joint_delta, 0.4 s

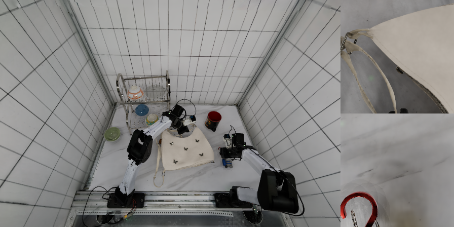R joints -5 78 38 -30 -4 -10, 271 -322 34, 34 3 -94, 8 -100 -1, 58. L joints -34 129 111 -44 29 33, 404 -64 106, 6 -63 -77, -97 -22 11, 2. Camera -89 67 900, 63 -1 -77, 0 -100 1

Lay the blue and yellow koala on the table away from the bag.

R500500496491500502495 L498526445550497507498
